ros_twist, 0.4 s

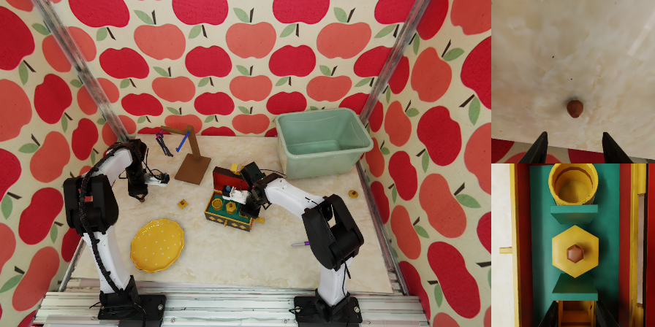R 314 -43 68, 9 37 -92, 96 -29 -2, 33. L 393 378 60, -7 20 -98, -95 -31 1, 51. Camera -87 -64 885, 61 2 -79, 1 -100 -1

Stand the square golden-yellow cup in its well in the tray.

right_twist: {linear: {x: 0.001, y: 0.002, z: 0.002}, angular: {x: 0.01, y: 0.00, z: -0.02}}
right_gripper: {position: 0.048}
left_twist: {linear: {x: 0.014, y: 0.007, z: -0.030}, angular: {x: 0.00, y: -0.08, z: 0.00}}
left_gripper: {position: 0.052}
